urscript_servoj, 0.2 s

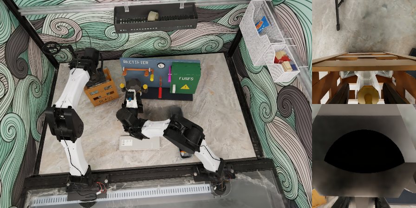R joints 60 125 74 36 67 14, 389 54 151, 99 -14 -10, -14 -99 0, 34. L joints -10 121 115 -65 -11 -27, 484 253 160, 35 12 -93, 33 -95 0, 51. Camera -103 -26 992, 46 -2 -89, -7 -100 -1
servoj([1.0400, 2.1869, 1.2911, 0.6360, 1.1678, 0.2375]) # right
rq_move(164) # right
servoj([-0.1721, 2.1123, 2.0099, -1.1312, -0.1844, -0.4749]) # left
rq_move(119) # left

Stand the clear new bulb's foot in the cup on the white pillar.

servoj([1.0404, 2.1931, 1.2900, 0.6414, 1.1634, 0.2362]) # right
rq_move(193) # right
servoj([-0.1713, 2.1211, 2.0176, -1.1346, -0.1832, -0.4728]) # left
